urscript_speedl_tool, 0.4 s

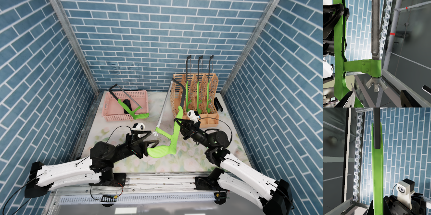R 94 502 328, -85 -36 38, -36 93 7, 8. L -12 475 229, 85 -48 22, -51 -84 16, 59. Camera 882, 4 78 63, 100 -5 0

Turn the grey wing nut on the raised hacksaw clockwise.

speedl(in_tool([-0.001, 0.021, 0.000, 0.21, 0.00, 0.05]), a=5) # right
rq_move(255) # right
speedl(in_tool([0.001, -0.008, 0.001, -0.20, 0.00, -0.11]), a=5) # left
rq_move(92) # left
